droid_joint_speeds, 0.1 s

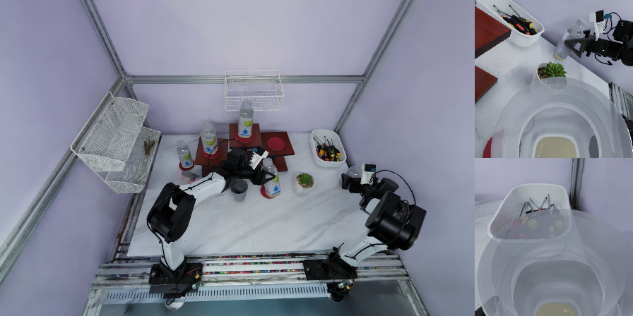R joints -43 95 36 34 -37 -16, 372 -501 104, 94 -4 -35, -5 -100 -1, 91. L joints -36 105 70 7 41 -10, 341 -80 185, 15 -92 -35, -83 -31 47, 59. Camera -117 74 883, 62 -2 -79, -3 -100 1

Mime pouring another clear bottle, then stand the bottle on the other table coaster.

[-0.03, -0.01, -0.04, 0.00, -0.12, -0.07, 0.00, -0.01, 0.25, 0.40, -0.33, 0.04, 0.94, 0.80]
